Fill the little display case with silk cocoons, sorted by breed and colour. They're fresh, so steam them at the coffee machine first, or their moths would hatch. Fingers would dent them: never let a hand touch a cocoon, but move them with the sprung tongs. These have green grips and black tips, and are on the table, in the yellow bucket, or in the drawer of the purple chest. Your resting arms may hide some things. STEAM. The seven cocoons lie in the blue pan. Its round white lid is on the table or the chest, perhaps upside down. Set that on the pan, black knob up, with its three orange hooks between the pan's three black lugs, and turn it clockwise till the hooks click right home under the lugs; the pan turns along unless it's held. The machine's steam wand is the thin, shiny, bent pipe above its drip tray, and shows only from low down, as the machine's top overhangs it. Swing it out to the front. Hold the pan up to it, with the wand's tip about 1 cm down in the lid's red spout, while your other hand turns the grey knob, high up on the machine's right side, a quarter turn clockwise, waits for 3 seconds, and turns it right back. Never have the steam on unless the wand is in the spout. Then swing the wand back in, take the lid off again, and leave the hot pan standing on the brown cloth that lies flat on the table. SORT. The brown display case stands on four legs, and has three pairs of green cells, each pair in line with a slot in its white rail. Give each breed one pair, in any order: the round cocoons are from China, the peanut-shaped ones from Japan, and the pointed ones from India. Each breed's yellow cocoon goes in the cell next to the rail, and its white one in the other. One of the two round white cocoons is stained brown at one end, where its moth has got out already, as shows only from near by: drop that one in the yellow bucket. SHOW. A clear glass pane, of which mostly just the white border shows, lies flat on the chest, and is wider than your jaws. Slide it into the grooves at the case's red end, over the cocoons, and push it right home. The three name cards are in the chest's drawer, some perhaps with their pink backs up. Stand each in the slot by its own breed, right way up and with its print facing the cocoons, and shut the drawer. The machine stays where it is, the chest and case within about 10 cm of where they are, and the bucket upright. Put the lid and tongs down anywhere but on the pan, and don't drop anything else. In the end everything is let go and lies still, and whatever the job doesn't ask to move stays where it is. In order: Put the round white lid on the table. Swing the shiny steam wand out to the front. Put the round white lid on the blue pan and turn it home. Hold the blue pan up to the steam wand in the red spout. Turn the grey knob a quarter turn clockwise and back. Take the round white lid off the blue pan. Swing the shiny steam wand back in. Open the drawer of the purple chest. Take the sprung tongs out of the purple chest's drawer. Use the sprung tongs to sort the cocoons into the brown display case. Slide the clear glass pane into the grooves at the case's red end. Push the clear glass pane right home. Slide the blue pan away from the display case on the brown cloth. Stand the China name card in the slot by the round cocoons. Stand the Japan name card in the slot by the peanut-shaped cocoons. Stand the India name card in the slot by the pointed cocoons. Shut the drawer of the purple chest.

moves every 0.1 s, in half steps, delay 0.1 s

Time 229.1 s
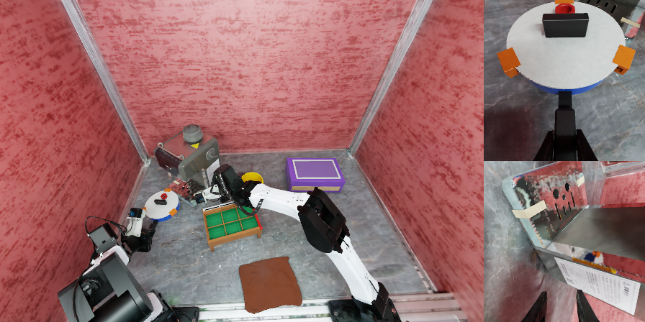C545 R472673387446557562471418549023 L414687344513564575599495487018

R472478484502486505500 L475472524512496514490
R472480484502486505500 L473472523513496516490
R477484483501488503500 L473472521513496514490
R481492483501488503500 L473472521513496514490
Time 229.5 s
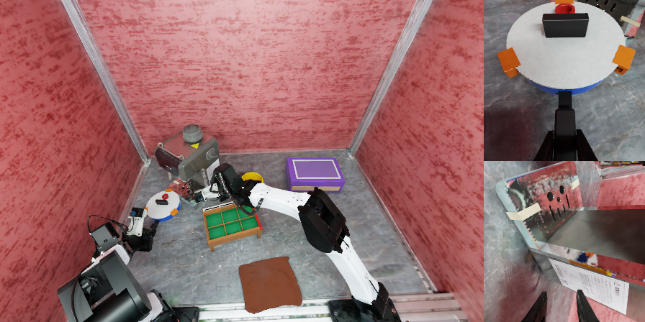C545 R470671387444555562471417547023 L414687345513565575599495487018

R485496485499492502500 L476474520512496514490
R491500490 L482478516509498510490
R497502497 L486482512506498507490
R502502501 L492486508505500504490
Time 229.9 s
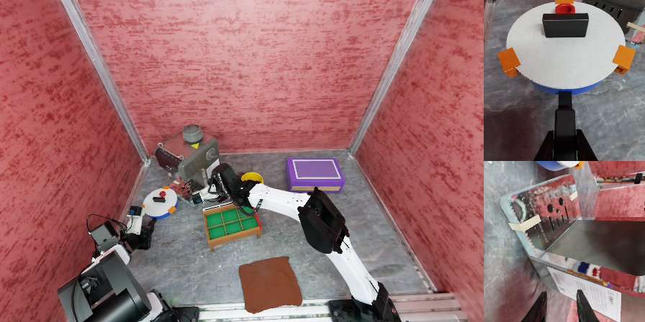C545 R468670385441555560470417546023 L412686346509563577599499489018

R504500502 L495488507
R504502502 L496488505
R504502502 L497490503
R504502502 L499494502
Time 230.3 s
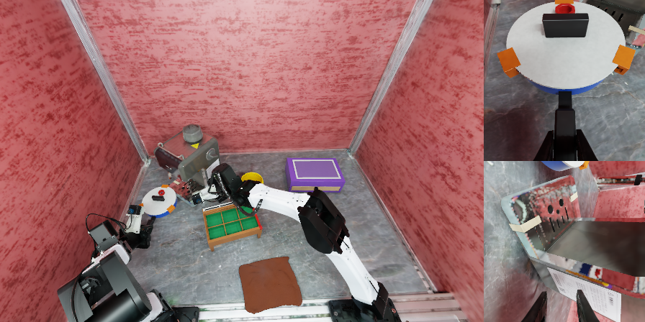C545 R468670385441555560470417546023 L411684347508562578599501489018

hold
L503504499
L503504499
L503504499
L503504499
L503504499
L503504499
L503504499
L503504499
L502502510498500499490
L504502521497498501490
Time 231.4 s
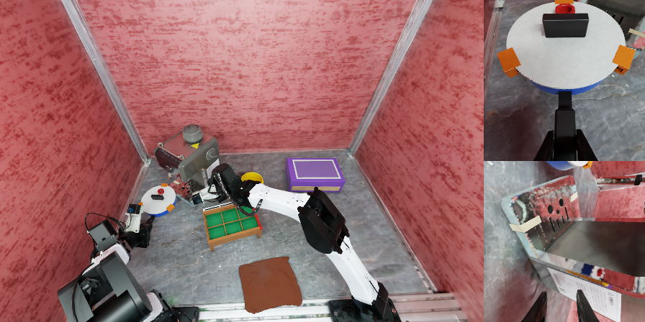C545 R468670385441555560470417546023 L411684348508561579599501488018

L504500532
L498500536
L492500538501494503490
L492500540503494503490
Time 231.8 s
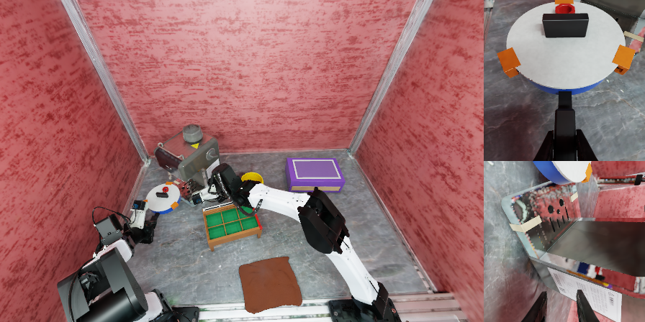C545 R468671385441555560470417547023 L414685352510563577599500486018

L494502539503494503490
L494502539503494503490
L495500537503494503490
L493498536502494505490
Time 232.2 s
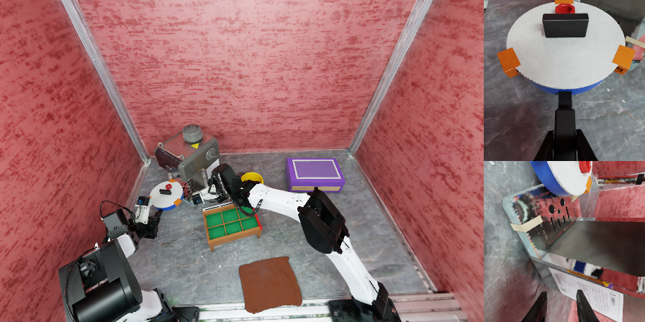C545 R468671385441555559470417547023 L416686357511563577599499486018

L489496526502494505490
L487494525502494505490
L488496523503494503490
L490498524503494503490
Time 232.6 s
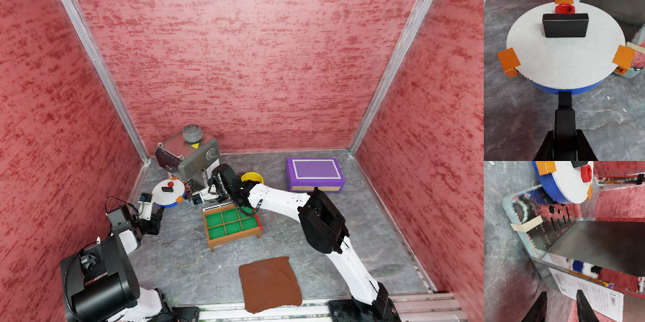C545 R468671385441555559470417547023 L416686360511563577599500486018

L494498524503496503490
L494496524502496505490
L495494526502496505490
L491494522502496505490
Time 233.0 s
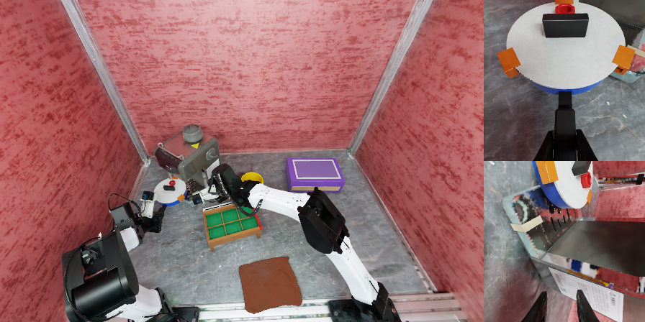C545 R468671385441555559470417547023 L418686362512563576599499485018

L487496516503496503490
L484498511503494503490
L486498507503494503490
L488496508502496505490
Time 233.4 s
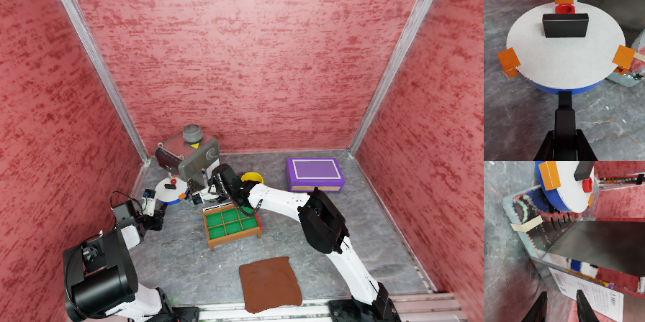C545 R468671385441555559470417547023 L418686364512563577599499485018

L486496507502496505490
L489498506502496505490
L491498505
L494498504
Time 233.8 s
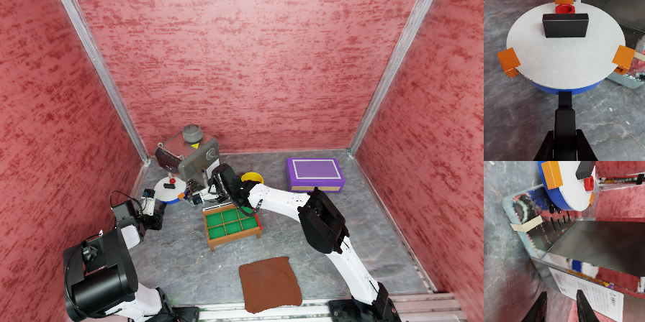C545 R468671385441555559470417547023 L417686364510563577599501486018

hold
hold
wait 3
R505476504494502524508 L504498495
R509452508488506547508 L508496492
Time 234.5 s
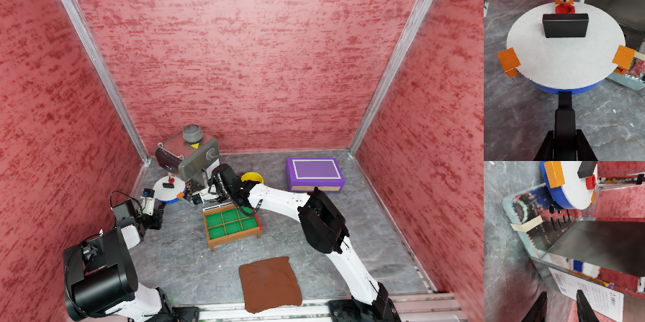C545 R468671385441555559471417547026 L416686364509563577599502487018

R520432513486506564505 L508496492
R530398526488508578500 L506496492
R535376530496504581500 L506496492
R535372524501500579500 L506496492
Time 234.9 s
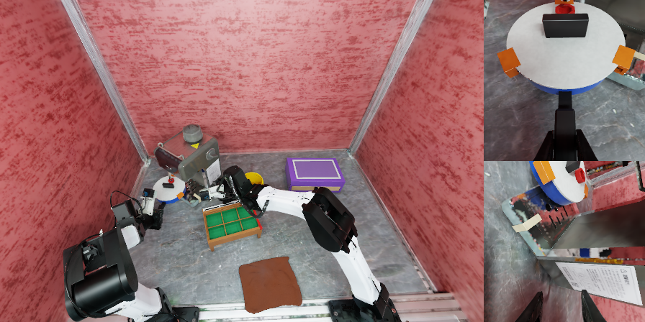C545 R475670387432544558496418557031 L416686365509563578599502487018

R531370520514494569500 L507496490
R527370518523492562500 L507498488497500497490
R517372520534490554500 L507502488495500496490
R514376523539490547500 L507502490493500495490
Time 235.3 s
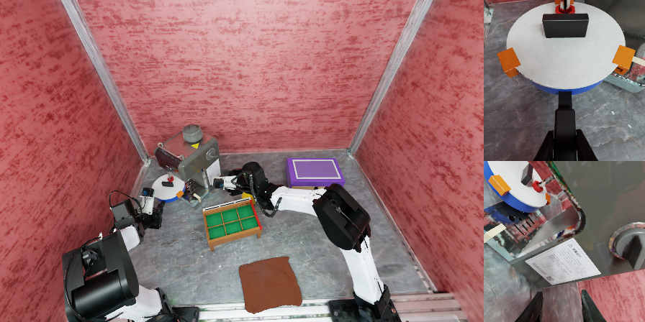C545 R481660390424525560517418555031 L417684364508561579599503487018

R507396520537490535500 L506498492495500496490
R502424516528492525500 L505494493
R499456508518494514500 L502490494
R498478506511496509500 L501488498
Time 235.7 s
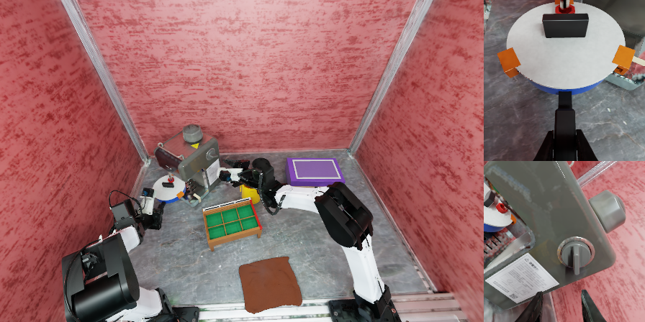C545 R482647393420502559529414542031 L418683363509563577599501487018

R497490507507498505500 L499484502
R497496507 L498478506502500501490
R499500508 L495480507
R499502508 L494480508
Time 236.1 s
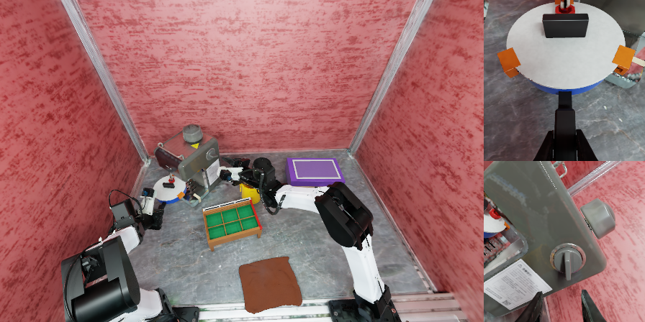C545 R482645393419499559531414541031 L418683362510564577599501487018

R499502508 L493482510
R499500508 L493484510
R499496506 L492484509
R499492502 L492484509
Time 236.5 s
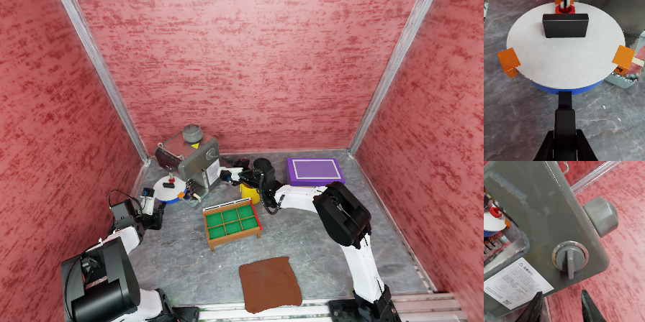C545 R482646394419499559531414541031 L418682362510563577599501487018

R500494500 L494486508
L498490506
hold
hold
